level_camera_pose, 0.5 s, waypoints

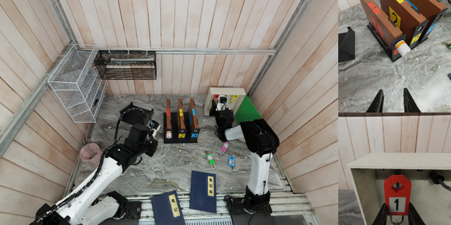R 302 723 667, -3 -3 100, 100 0 3, 29. L -64 686 367, 38 70 61, 85 1 -53, 27. Camera 878, 1 78 62, 100 -1 0
R576681417497497600600500503029 L484672342538570561585501447027

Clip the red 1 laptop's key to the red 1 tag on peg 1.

R575682417497499600600500503000 L484671342538570561585501447028
